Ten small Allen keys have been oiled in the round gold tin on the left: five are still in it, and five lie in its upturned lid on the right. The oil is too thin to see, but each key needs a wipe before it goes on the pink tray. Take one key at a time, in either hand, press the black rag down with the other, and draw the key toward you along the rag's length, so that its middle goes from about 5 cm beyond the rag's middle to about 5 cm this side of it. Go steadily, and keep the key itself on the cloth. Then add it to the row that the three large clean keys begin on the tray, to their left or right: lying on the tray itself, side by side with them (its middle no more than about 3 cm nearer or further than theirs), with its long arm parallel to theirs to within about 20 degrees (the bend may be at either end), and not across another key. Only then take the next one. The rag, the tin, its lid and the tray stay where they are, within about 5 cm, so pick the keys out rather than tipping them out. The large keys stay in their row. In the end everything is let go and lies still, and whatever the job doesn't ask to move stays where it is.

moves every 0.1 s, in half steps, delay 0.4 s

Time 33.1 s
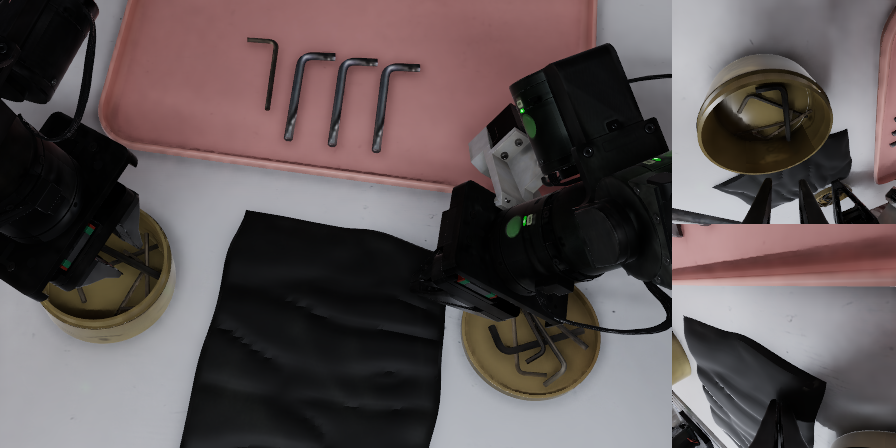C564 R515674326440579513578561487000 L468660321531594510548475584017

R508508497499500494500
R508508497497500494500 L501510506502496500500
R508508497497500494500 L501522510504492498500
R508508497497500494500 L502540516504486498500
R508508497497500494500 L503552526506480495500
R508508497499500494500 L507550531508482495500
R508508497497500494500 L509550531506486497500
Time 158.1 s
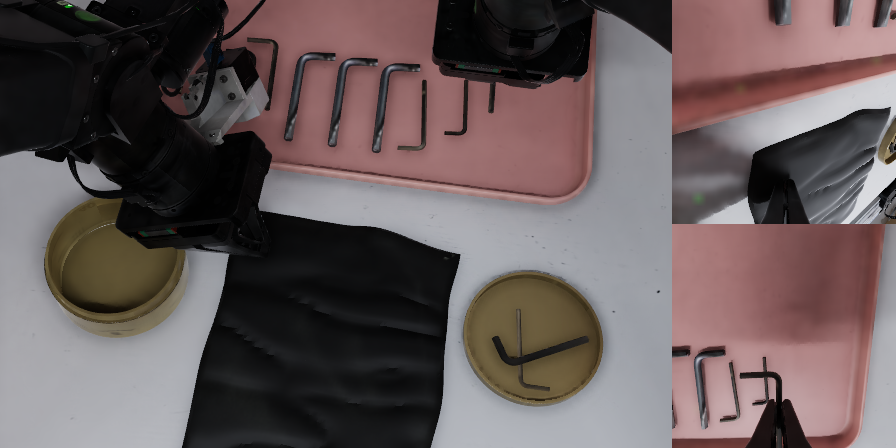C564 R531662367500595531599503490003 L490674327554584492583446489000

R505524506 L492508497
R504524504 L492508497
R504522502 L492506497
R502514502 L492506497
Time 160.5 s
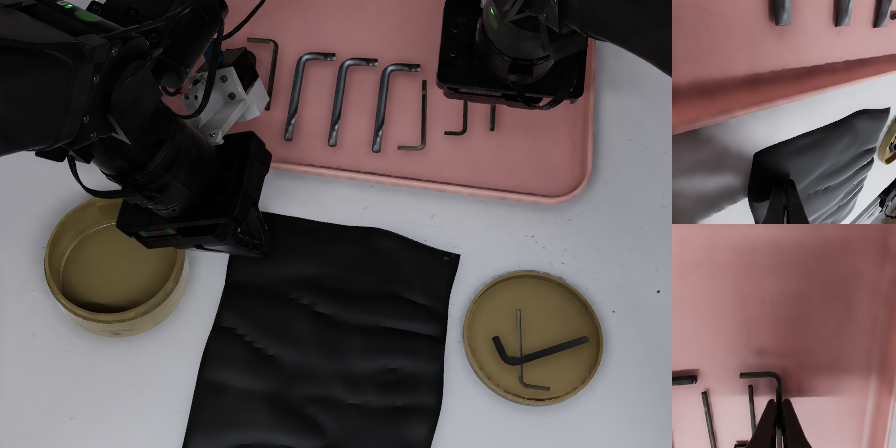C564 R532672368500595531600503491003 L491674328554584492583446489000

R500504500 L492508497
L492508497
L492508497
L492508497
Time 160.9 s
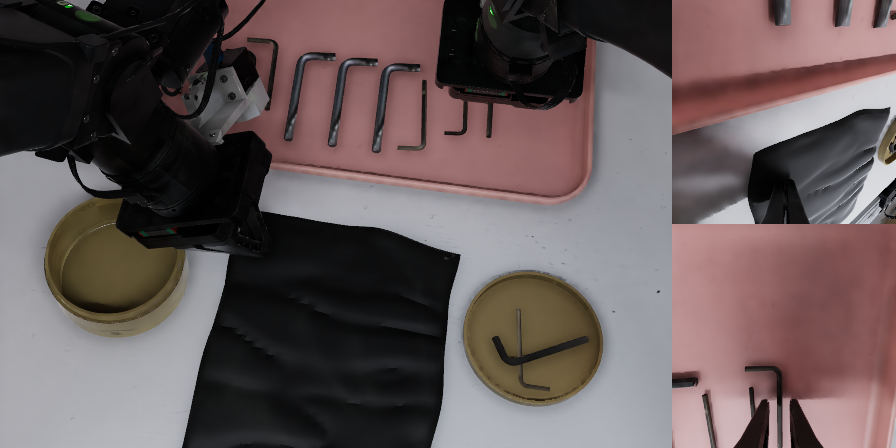C564 R532672369500595532600503491011 L491674328554584492583446489000

R500496498 L492508497
R500490498 L492506497
R500472498 L492508497
R500456498 L492508497
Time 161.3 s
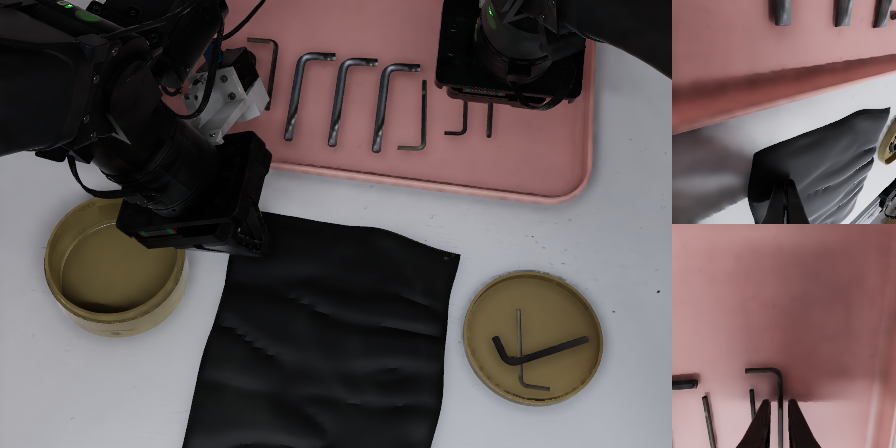C564 R532673369500595532600503492010 L491674328554584492583446489000

R500436496 L492508497
R500420496 L492508497
R505422467500518502500 L492508497
R508422439498534502500 L492508497
R514428394498566504508 L492508497
R518442356494588503508 L492508497
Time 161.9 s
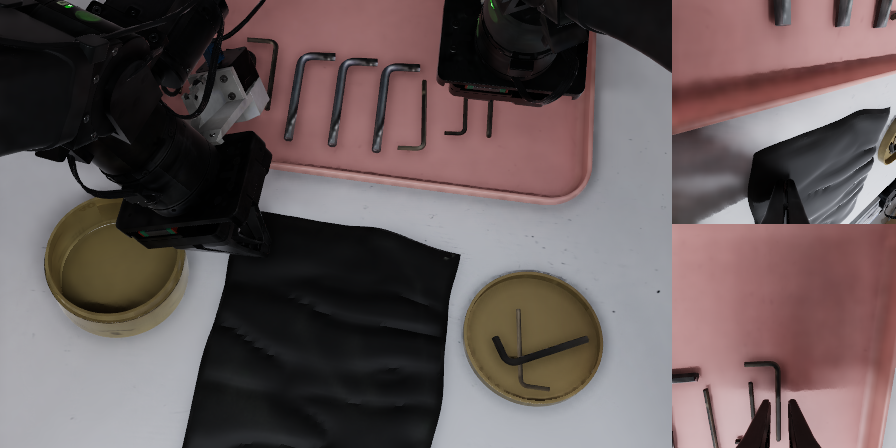C564 R533671368501595530600502491010 L491674328554584492583446489000

R521458323492610505505 L492508497
R526466313492626505500 L492508497
R531474322495628507500 L492508497
R530476336497626506500 L492506497
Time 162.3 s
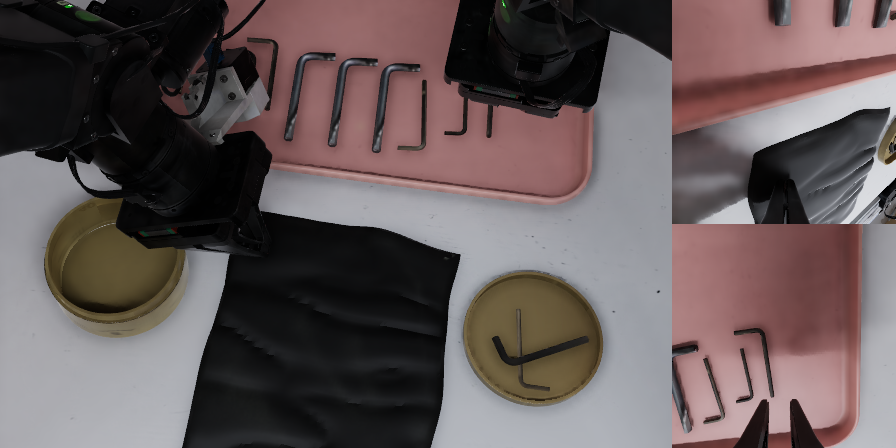C564 R535665359504596526597503475015 L491674328554584492583446489000

R524484375501604506500 L492508497
R515492404501582506500 L492508497
R509492445502554504500 L492508497
R505490469502532502500 L492508497
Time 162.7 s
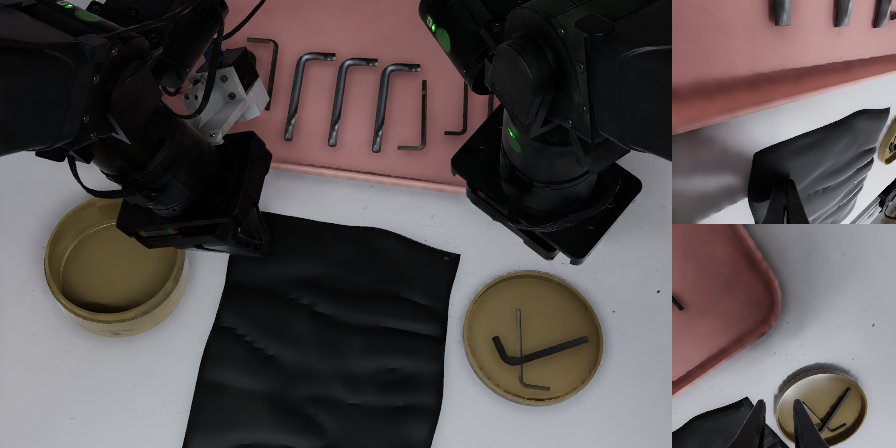C564 R539664329513598514571500430017 L491674328554584492583446489000

R503484486502518502500 L492508497
R501482490504510500500 L492508497
R503482490502506500500 L492508497
R503482490 L492508497
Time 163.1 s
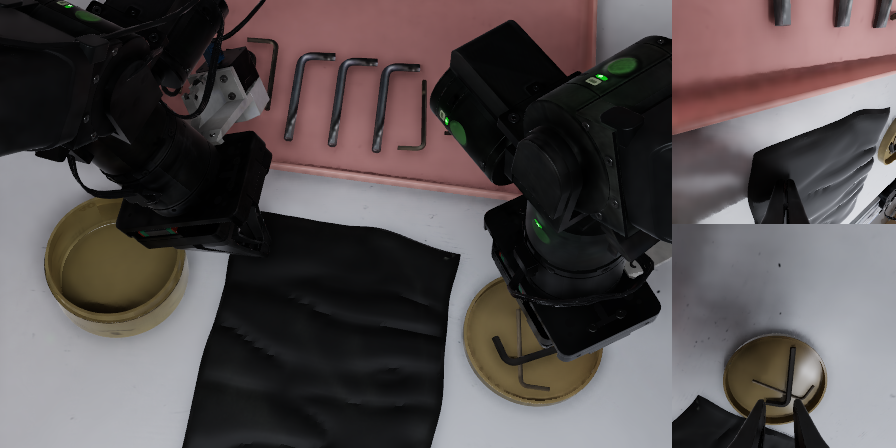C564 R543665315516598508541500409017 L491674328554584492583446489000

R505484491 L492508497
R505488491 L492508497
R505494493 L492508497
R504498496 L492508497
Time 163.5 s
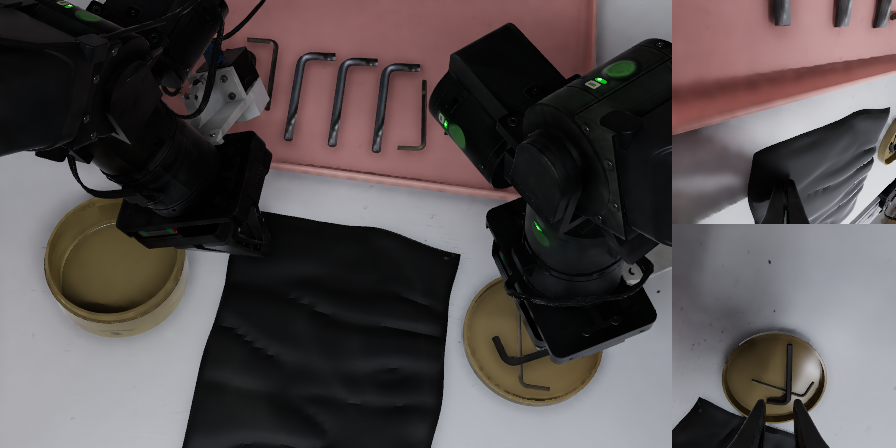C564 R542664314515599508536502407017 L491674328554584492583446489000

L492508497
L492508497
L492506497
L492508497
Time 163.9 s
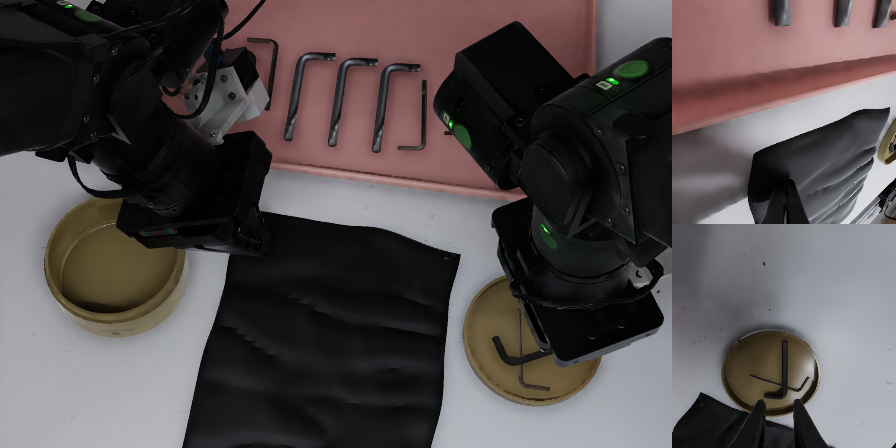C564 R543663313515599508535502406017 L491674328554584492583446489000

L492508497
R500500504 L492508497
L492508497
L492508497
L492508497
L492508497
R498510502 L492508497
R498518500 L492508497
R500536498502500502500 L492508497
R501554492 L492508497
R501558492 L492508497
R496550500 L492508497
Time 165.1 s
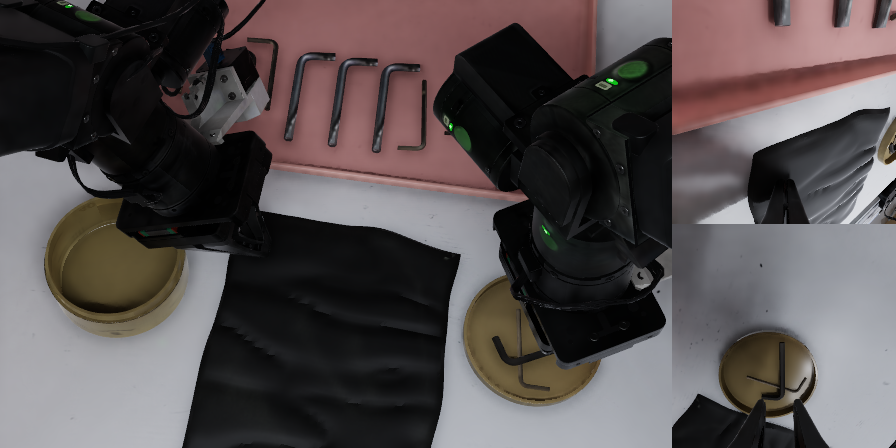C564 R543663313516598507535501407017 L491674328554584492583446489000

R494546505 L492508497
R496546502 L492508497
R498542500 L492508497
R500536500 L492508497
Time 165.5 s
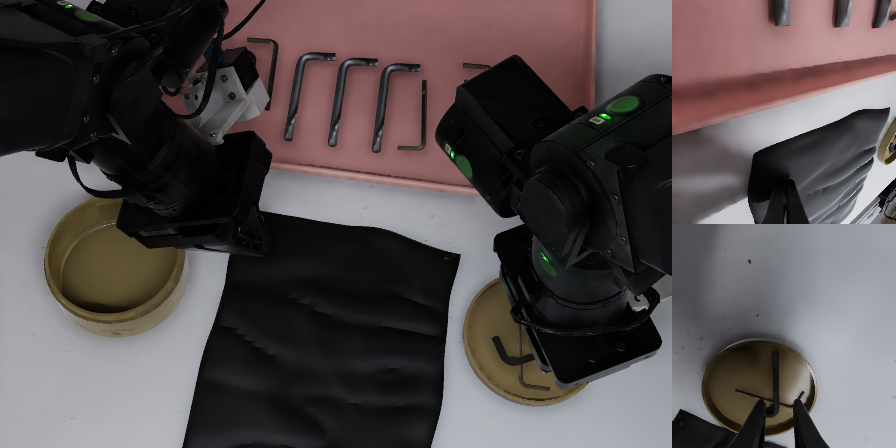C564 R544668312516598508536502407017 L491674328554584492583446489000

R500528498 L492508497
R502524496 L492508497
R504520496 L492508497
R503520494 L492508497
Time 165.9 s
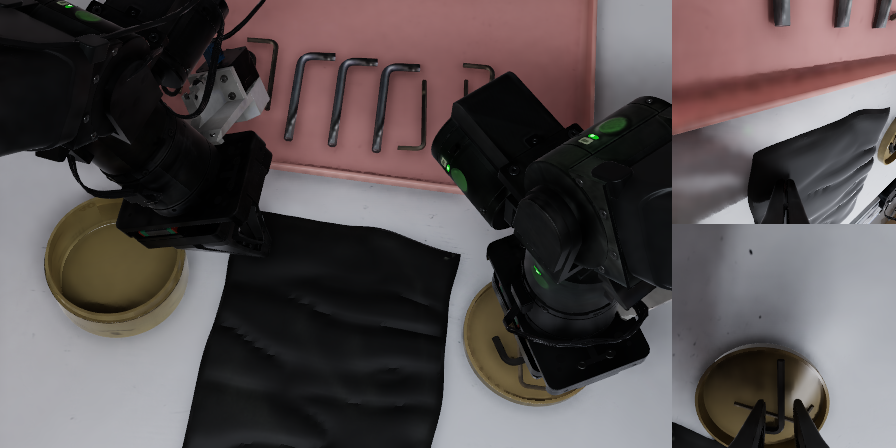C564 R543672312515598509536503407017 L491674328554584492583446489000

R503520494 L492508497
R503520492 L492508497
R503516494 L492508497
R502508496 L492508497
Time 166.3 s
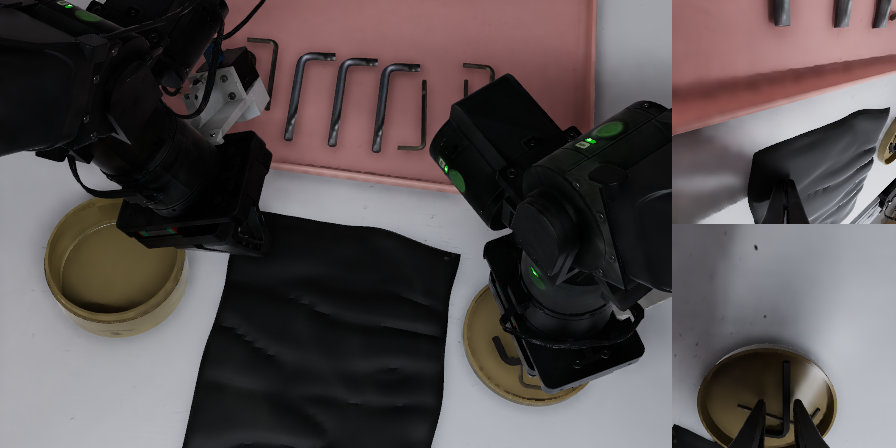C564 R543673313514598510536505407017 L491674328554584492583446489000

L492508497
L492508497
L492508497
L492508497
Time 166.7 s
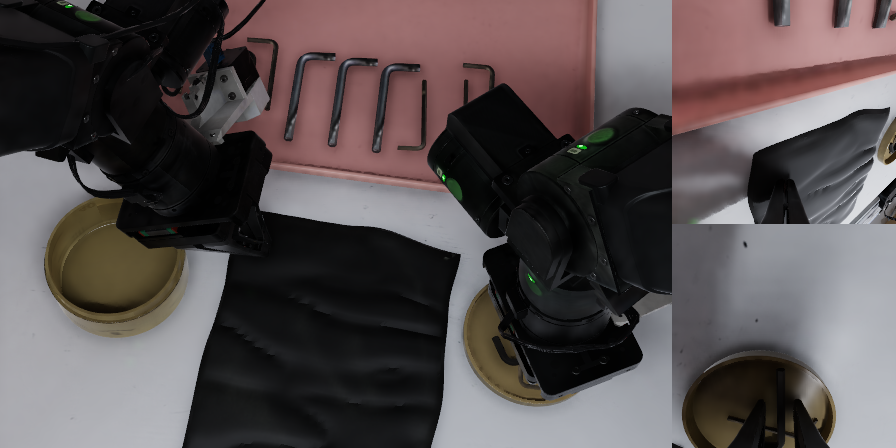C564 R543675312515598508536502407017 L491674328554584492583446489000

L492508497
R500502498502500500483 L492508497
R500502498502500500483 L492508497
R502502496500500500494 L492508497
R502502496 L492508497
R502502496 L492508497
R502502496 L492508497
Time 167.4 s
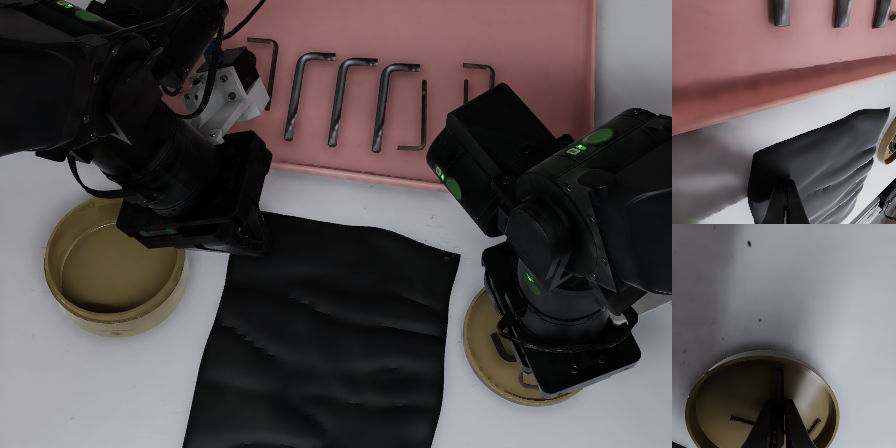C564 R543675313515598509536503407005 L491674328554584492583446489000

R500496496 L492508497
R495490494 L492508497
R491468495 L492508497
R489444495 L492508497
R484422500498496500497 L492508497
R479404512502492504497 L492508497
R448420525503462510497 L492508497
R425442531499434512497 L492508497
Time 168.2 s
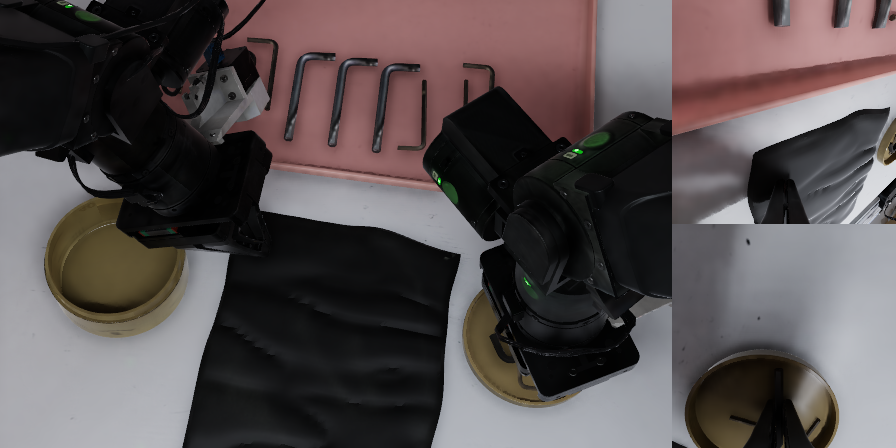C564 R543675312516598509536502407004 L491674328554584492583446489000

R386468543494394517497 L492508497
R359486556490368519497 L492508497
R355504558488362519497 L492508497
R361508556488362519497 L492508497
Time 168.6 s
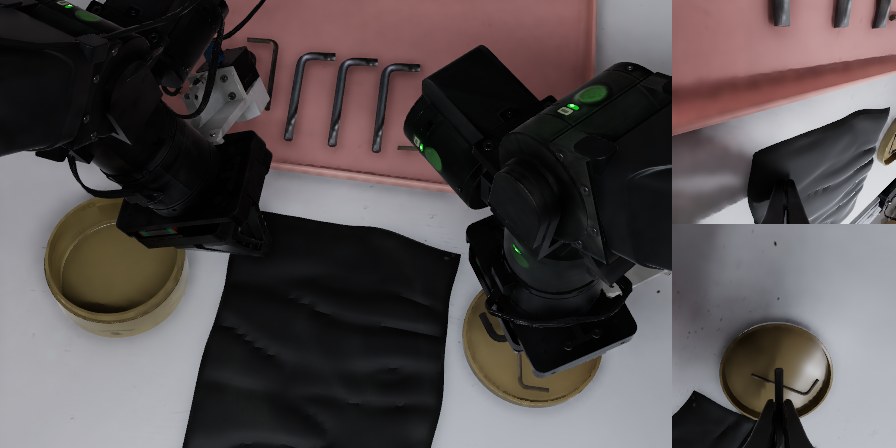C564 R538665314514598511544504410004 L491674328554584492583446489000

R397502540489394515497 L492508497499500506500
R430496525493422513497 L492508497
R467488507495454509497 L492508497499500506500
R482484504497472506497 L492508497499500506500
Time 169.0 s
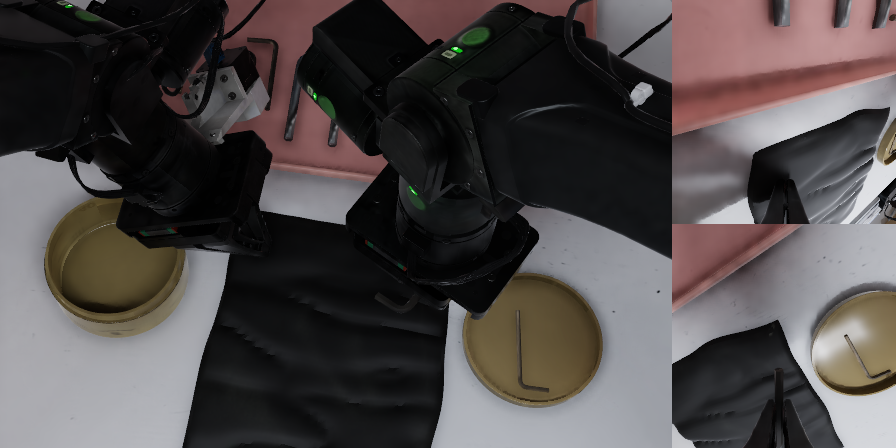C564 R516666324501600509585504448004 L491674328554584492583446489000

R484482506499484506497 L492508497499500506500
R485484508501490506497 L492508497499500506500
R485486510501494506497 L492508497499500506500
R485486510501494506497 L492508497499500506500
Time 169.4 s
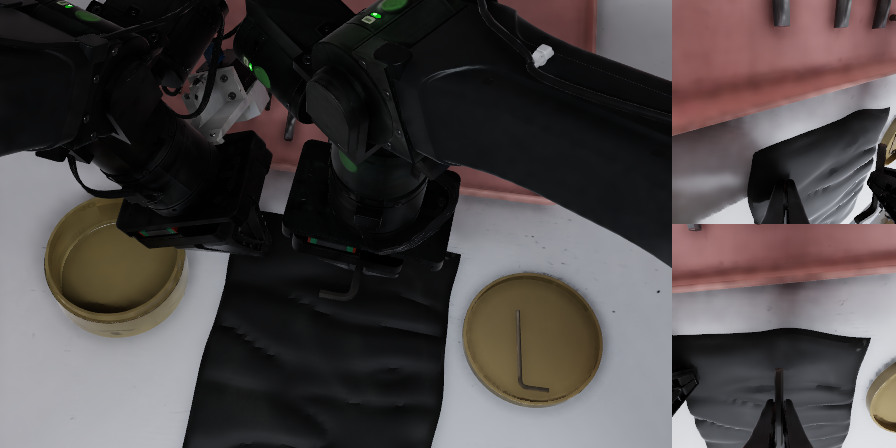C564 R506669327494600504598506481004 L491674328554584492583446489000

R487488509503496506497 L492508497499500506500
R492494505 L492508497499500506500
L492508497499500506500
L492508497499500506500
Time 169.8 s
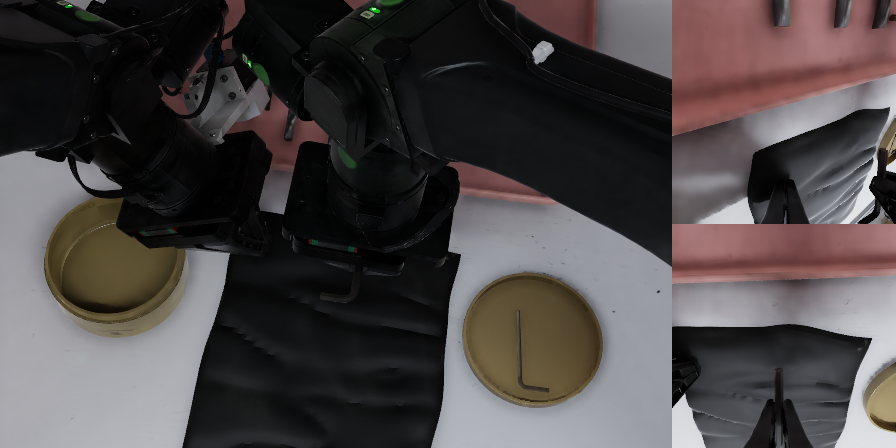C564 R505668327493600503599507485004 L491674328554584492583446489000

L492508497499500506500
L492508497499500506500
L492508497499500506500
R498504502 L492508497499500506500
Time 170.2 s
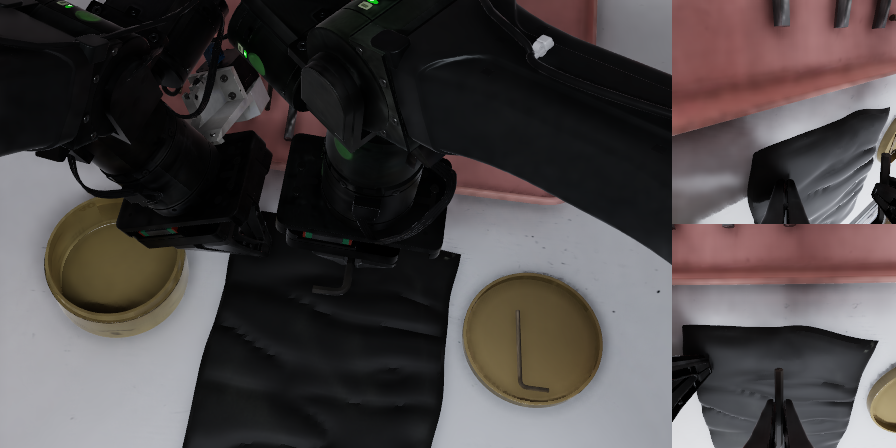C564 R504667328492600503599509487004 L491674328554584492583446489000

R498512502 L492508497499500506500
R500526502498500500497 L492508497499500506500
R502542500 L492508497499500506500
R504552496 L492508497499500506500
R508558495494502499497 L492508497499500506500
R505544491 L492508497499500506500
R503530490 L492508497499500506500
R499518474 L492508497499500506500
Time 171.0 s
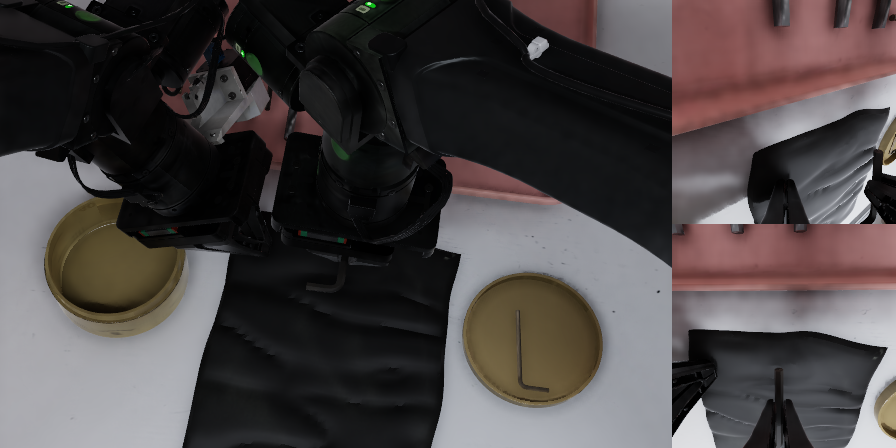C564 R503669329490599504599510487004 L491674328554584492583446489000

R500514462 L492508497499500506500
R499512446 L492508497499500506500
R497510432 L492508497499500506500
R496510420490500497497 L492506497
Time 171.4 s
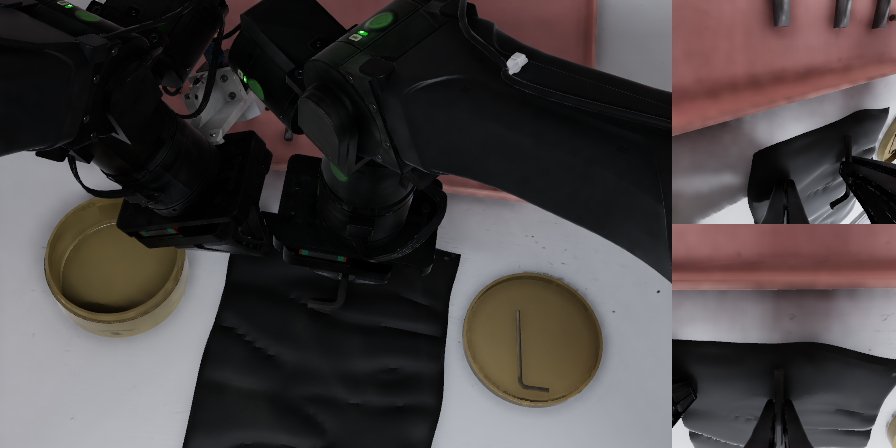C564 R503674328491600503599510487004 L491674328554584492583446489000

R498512414488500497497 L492506497
R502514413487502495497 L492506497499500506500
R506514413485504495497 L492506497499500506500
R505514411485504495497 L492506497499500506500
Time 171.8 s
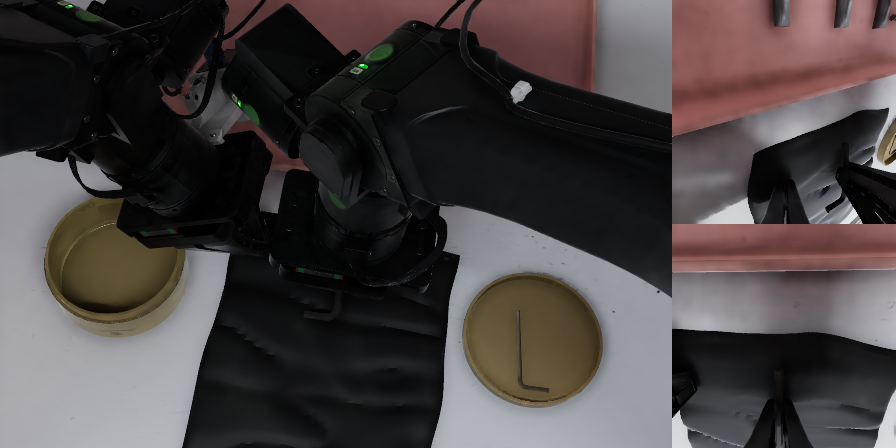C564 R502674325490599508599511487004 L491674328554584492583446489000

R508514413485504495497 L492506497
R509514411485504495497 L492506497
R511514410485504493497 L492506497
R512514412485504493497 L492506497499500506500
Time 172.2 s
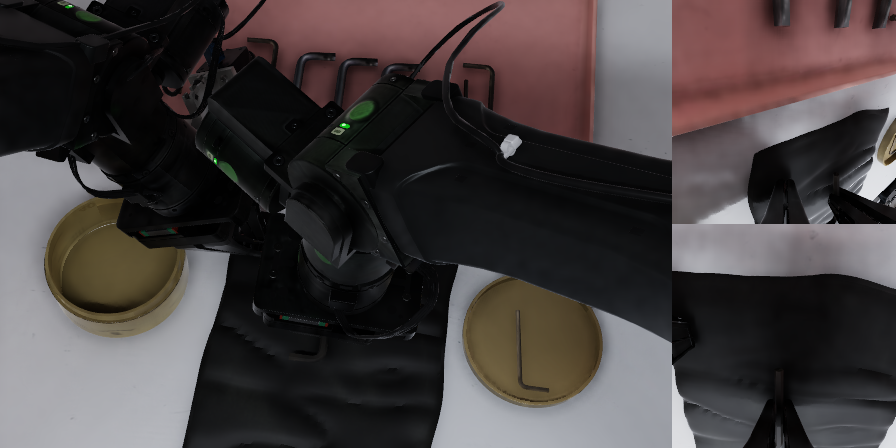C564 R499674318489599508599512488004 L491674328554584492583446489000

R512514414485504493497 L492506497
R515510426485504493497 L492506497
R518508436485504493497 L492506497
R521480448485504493497 L492506497
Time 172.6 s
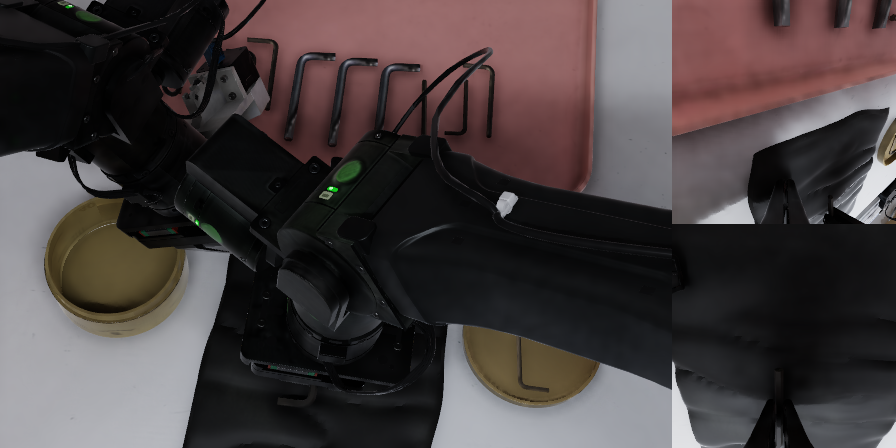C564 R497674309488599509599513489004 L491674328554584492583446489000

R524454457485504493497 L492506497
R538434476489502493497 L492506497
R545420508496504496497 L492506497
R562432558506502497497 L492506497
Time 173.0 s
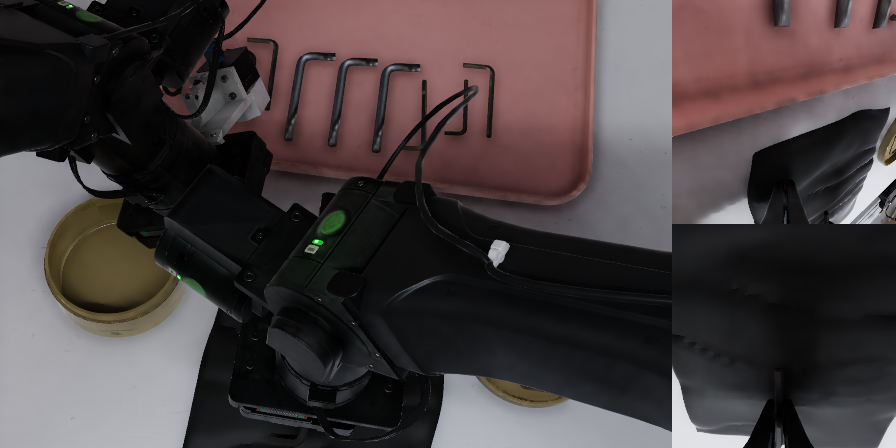C564 R496674303489599508599512488004 L491674328554584492583446489000

R579454595510502497497 L492506497
R595476631513498493497 L492508497
R599486651517492490497 L492506497
R597488667521488488497 L492508497
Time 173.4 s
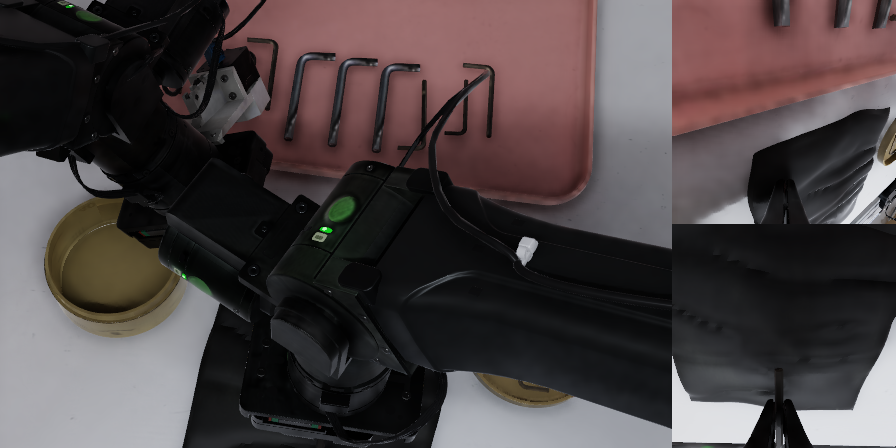C564 R500667301491600502599509488004 L491674328554584492583446489000

R597498673521486486497 L492508497
R594504664519486484497 L492508497
R590502658519486486497 L492506497
R575500631517486486497 L492508497
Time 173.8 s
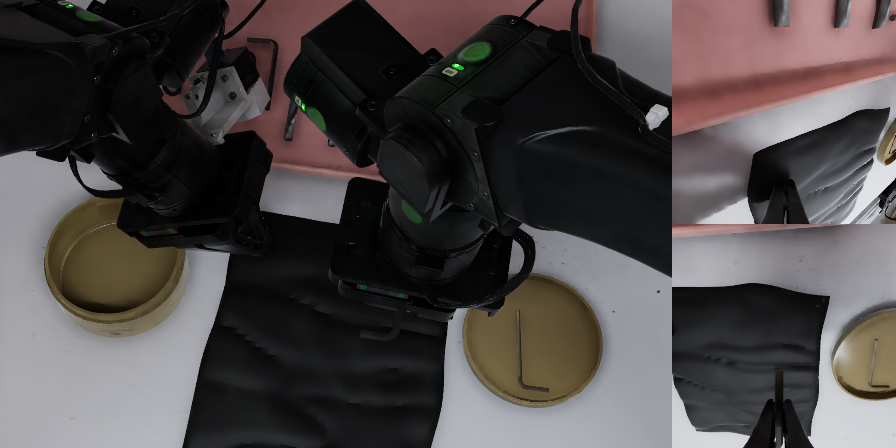C564 R514662322491599509598510483004 L491674328554584492583446489000

R561498609515488489497 L492508497
R541504568509490491497 L492508497
R526508540505492493497 L492508497
R520516520501494494497 L492508497
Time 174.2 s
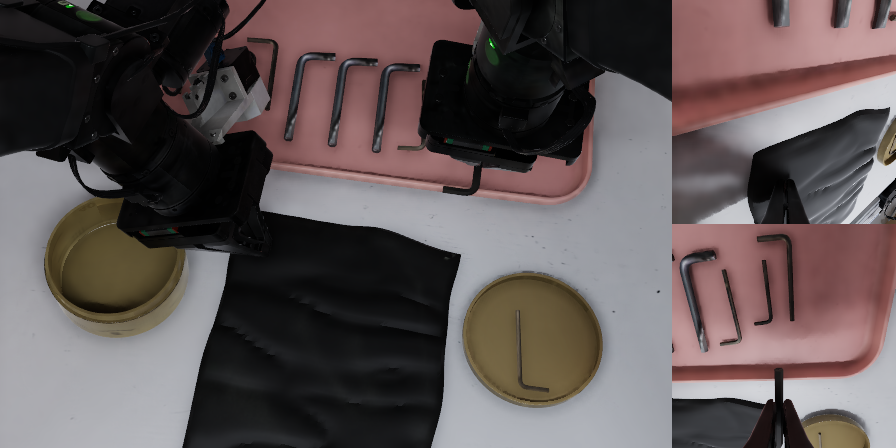C564 R529663349495598517599507485004 L491674328554584492583446489000

R518520516502496496497 L492508497
R516520517 L492506497
R513518515 L492508497
R513516511 L492508497
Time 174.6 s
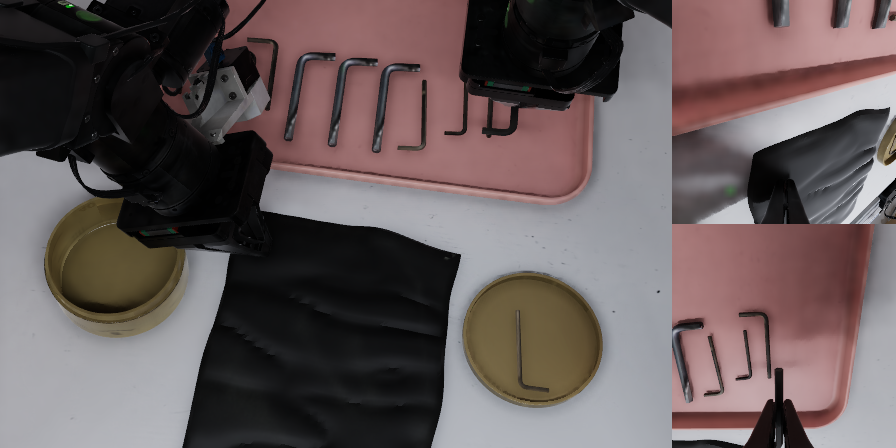C564 R535663360497598521599505489004 L491674328554584492583446489000

R511514507 L492506497
R510516503 L492508497
R510516501 L492508497
R510516501 L492506497
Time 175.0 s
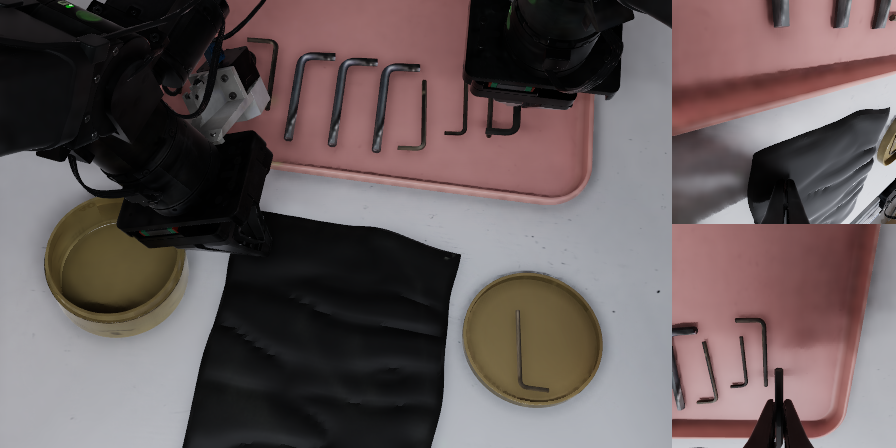C564 R535665361497598521600505492004 L491674328554584492583446489000

R512516499 L492508497
R510514499 L492508497
R508510499 L492508497
R504502502 L492508497
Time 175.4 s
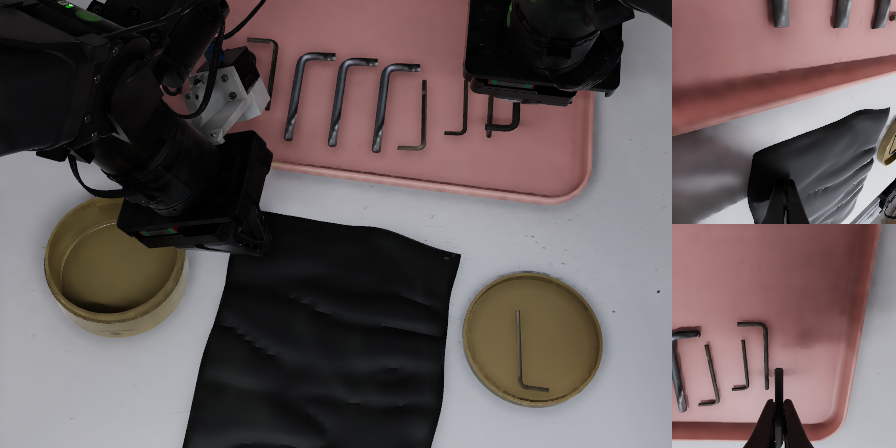C564 R535664362497597522600505492004 L491674328554584492583446489000

L492508497
L492508497
L492508497
L492508497
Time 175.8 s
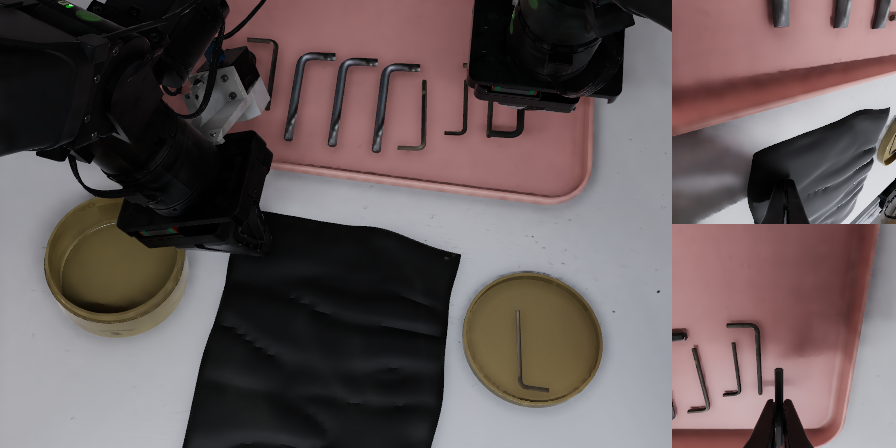C564 R536667362498598521600504491004 L491674328554584492583446489000

R500506502 L492508497
R502512504 L492508497
R505524506 L492508497
R505536508 L492508497
R503536506 L492508497
R501530506 L492508497
R499516506 L492508497
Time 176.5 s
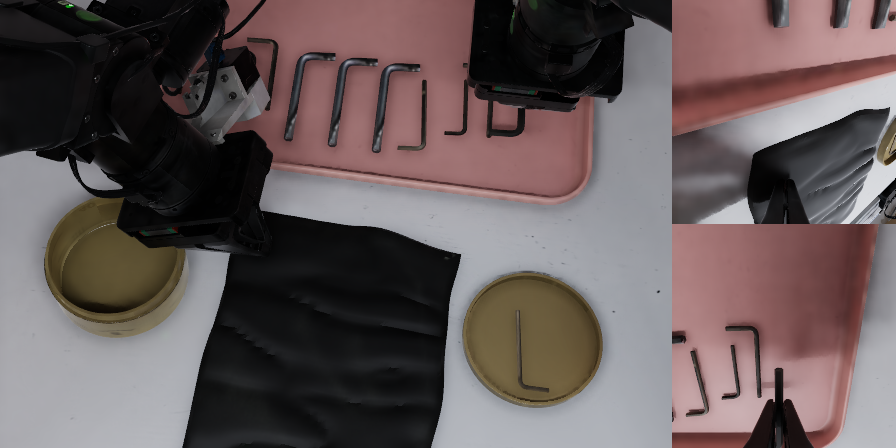C564 R537667362499598522600503491004 L491674328554584492583446489000

R497506506 L492508497
R496502504 L492508497
L492508497
R498502500500500500514 L492508497
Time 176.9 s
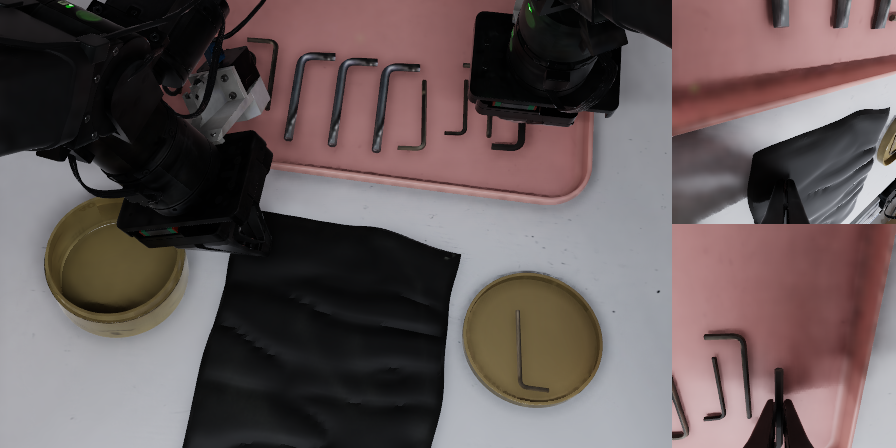C564 R538673362499598521600503491004 L491674328554584492583446489000

R498502500500500500506 L492508497
L492508497
L492508497
L492508497
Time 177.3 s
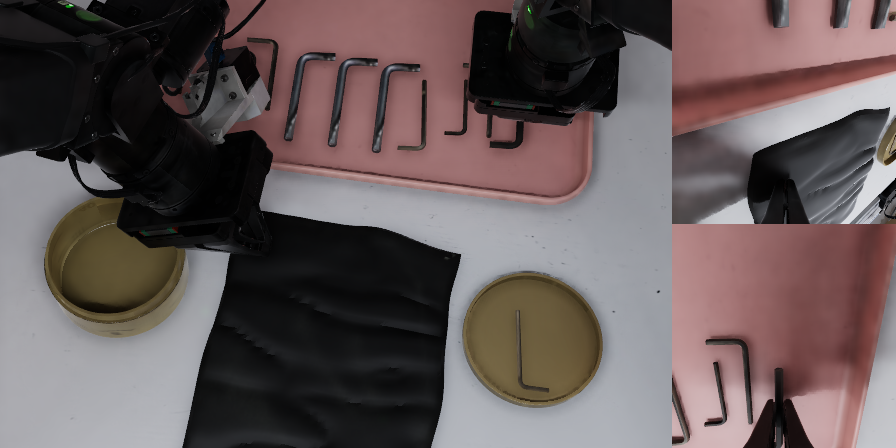C564 R537673363499598522600503491005 L491674328554584492583446489000

L492508497
L492508497
R500494500 L492508497
R500488500 L492508497
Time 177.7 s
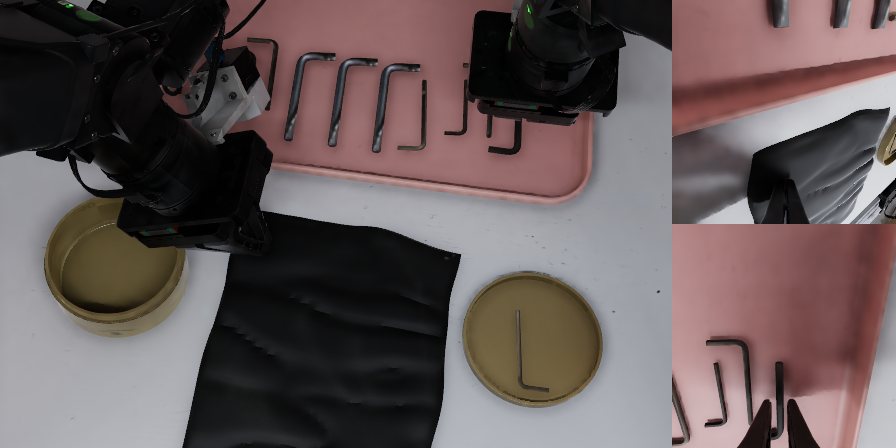C564 R537673363499598522600503491009 L491674328554584492583446489000

R500470500 L492508497
R500454500 L492508497
R502434498 L492508497
R502422496 L492508497
R501422464500500502500 L492508497
R502422436498498502500 L492508497
R501430387494496505509 L492508497
R493444348488494505509 L492508497
R489462320482492506506 L492508497
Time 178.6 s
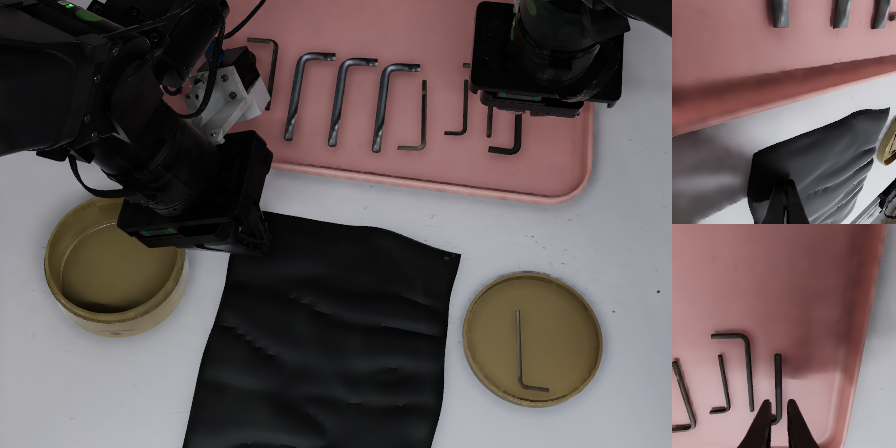C564 R538670362500598520600502491009 L491674328554584492583446489000

R484470315481494508500 L492508497
R486480335483496508500 L492508497
R488486352485498508500 L492508497
R490490400491502507500 L492508497
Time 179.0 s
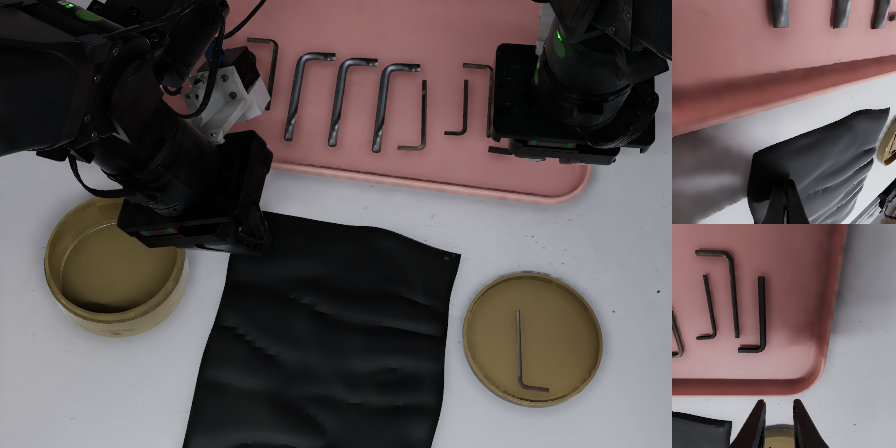C564 R539664345500599514600501494017 L491674328554584492583446489000

R492494436493504507500 L492508497
R493490471497504506500 L492508497
R494488484499504506500 L492508497
R493484489501504506500 L492508497
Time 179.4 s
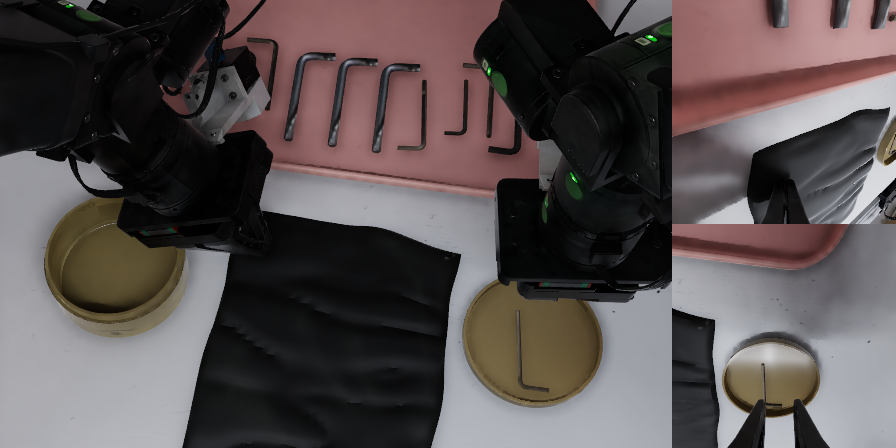C564 R538664319499600505600501500017 L491674328554584492583446489000

R493484491501502506500 L492508497
R493484491503502506500 L491508495
R493484491503502506500 L492508497
R493484491 L492508497
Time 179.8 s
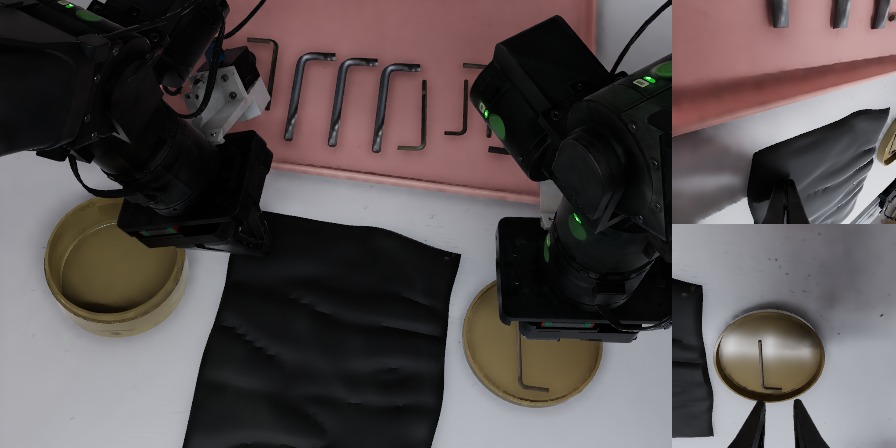C564 R538665314499600502600501499017 L491674328554584492583446489000

R495488494 L492508497
R500496496 L492508497
R502500496 L492508497
L492508497
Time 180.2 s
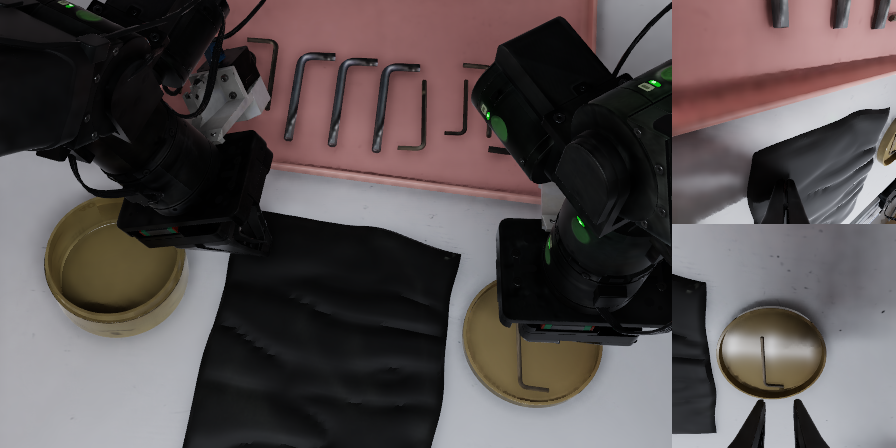C564 R537664313497600503600503499017 L491674328554584492583446489000

L492508497
L491508495
L492508497
L492508497
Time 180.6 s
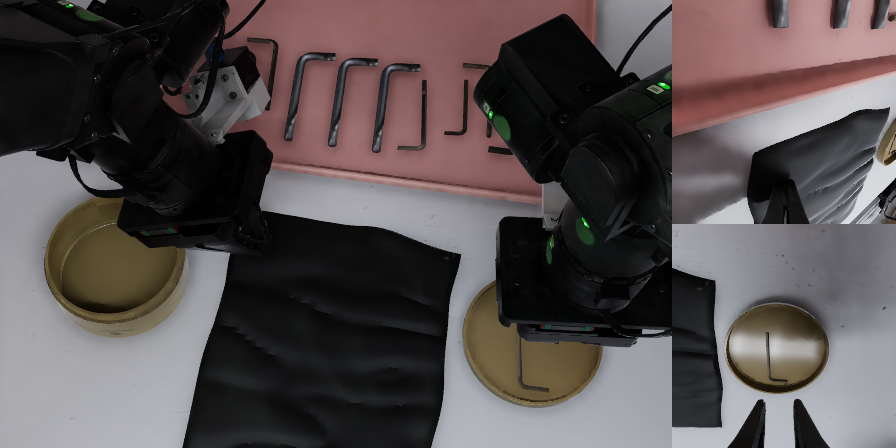C564 R537663313496600503600504498017 L491674328554584492583446489000

R496512500 L492508497
R492522499 L492508497
R484542498 L492508497
R476556502502502500500 L490508497
R478560506 L490508497
R483556512 L491508495499500506500
R489546515 L491508495
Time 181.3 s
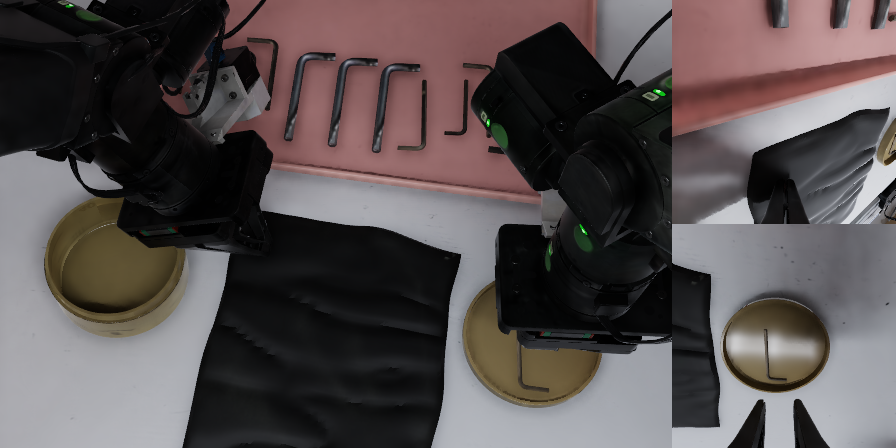C564 R537664312497600502600503498017 L491674328554584492583446489000

R491540515 L492508497
R493534513 L492508497
R495530511 L491508495499500506500
R495522511 L491508495
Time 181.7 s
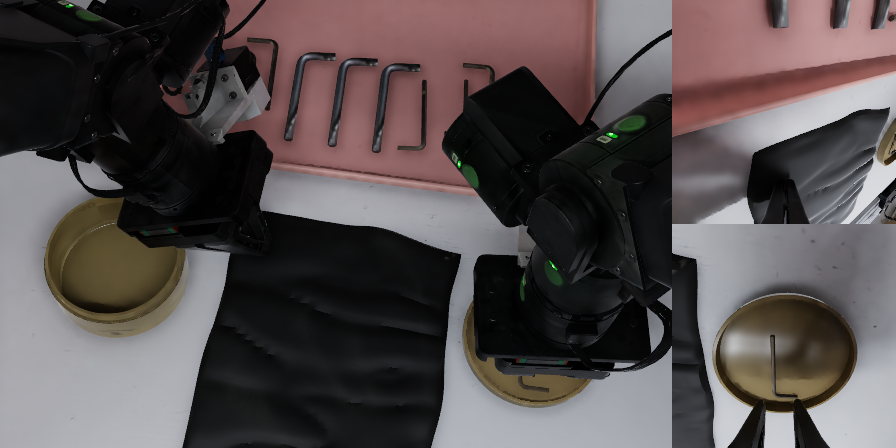C564 R535671310497600502600503498017 L491674328554584492583446489000

R495516509 L491508495499500506500
R497514508 L490508497499500506500
R499514506 L489508495499500506500
R499514506 L491508495499500506500
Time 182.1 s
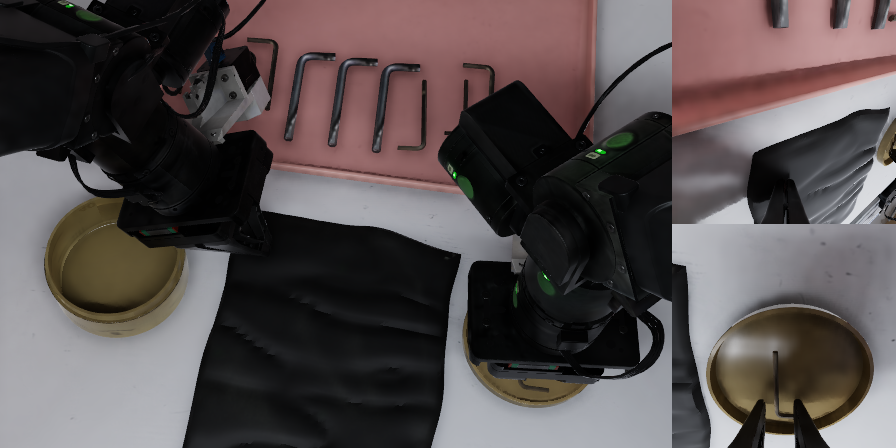C564 R534675311496600503600504497017 L491674328554584492583446489000

R499512506 L492508497499500506500
R500510504 L490508497499500506500
R500504504 L491508495499500506500
R500504504 L491508495499500506500
